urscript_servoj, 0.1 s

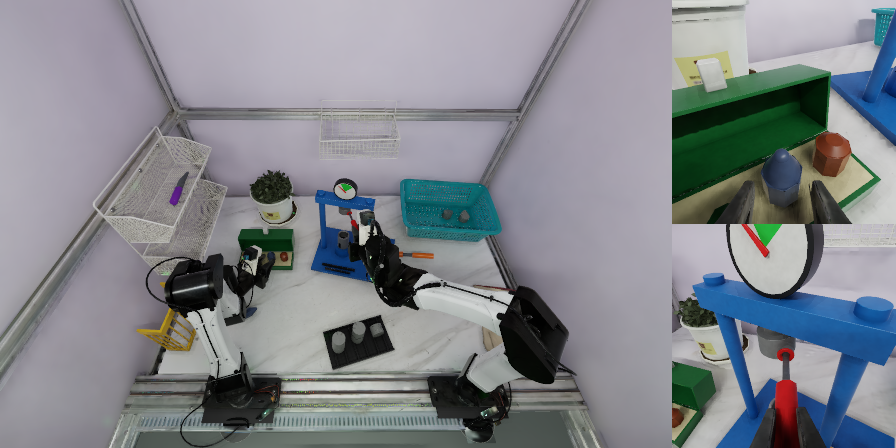R joints 49 89 55 21 31 8, 374 -10 242, 94 28 -20, 29 -96 -1, 14. L joints 15 117 24 78 42 11, 392 288 48, 86 -47 -20, -48 -88 -1, 36. Camera -117 57 869, 63 -1 -77, -1 -100 0
servoj([0.8490, 1.5565, 0.9685, 0.3650, 0.5400, 0.1337]) # right
rq_move(215) # right
servoj([0.2639, 2.0484, 0.4117, 1.3644, 0.7355, 0.1990]) # left
rq_move(155) # left

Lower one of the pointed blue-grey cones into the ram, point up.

rq_move(255) # right
servoj([0.2375, 2.0619, 0.4316, 1.3796, 0.6989, 0.1721]) # left
rq_move(157) # left
